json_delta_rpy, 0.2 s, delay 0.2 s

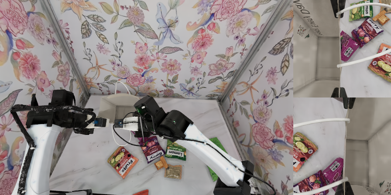R 271 102 329, 40 61 -69, 85 4 53, 3. L 271 228 332, 39 -62 -68, -85 3 -52, 3. Camera -44 23 834, 69 3 -72, 5 -100 0

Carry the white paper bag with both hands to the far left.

{"right": {"grip": 0.30}, "left": {"grip": 0.01}}
